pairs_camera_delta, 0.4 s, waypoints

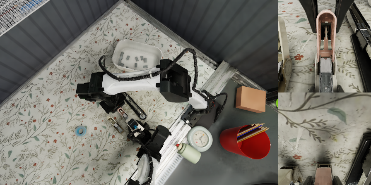R -99 72 713, 14 44 89, 75 -64 19, 22. L -45 142 737, -62 -54 57, 74 -64 19, 27. Camera 760, 0 -27 -96

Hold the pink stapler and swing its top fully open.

R: position x=-9 y=-10 z=-2 rotation rx=+2.3 ry=-2.6 rz=+1.1 grip=-2 | L: position x=+2 y=+10 z=+11 rotation rx=-3.6 ry=+0.6 rz=+1.4 grip=-6
